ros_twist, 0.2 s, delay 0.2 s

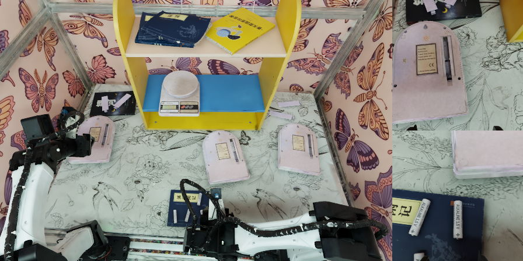R 128 -67 65, 74 10 -67, 13 -99 -1, 36. L 290 374 200, 69 0 -72, 0 -100 0, 60. Camera -98 -27 848, 57 4 -82, 6 -100 -1

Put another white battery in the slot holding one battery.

right_twist: {linear: {x: 0.047, y: 0.000, z: -0.055}, angular: {x: 0.00, y: -0.04, z: -0.02}}
right_gripper: {position: 0.036}
left_twist: {linear: {x: 0.000, y: 0.000, z: 0.000}, angular: {x: 0.00, y: 0.00, z: 0.00}}
left_gripper: {position: 0.060}
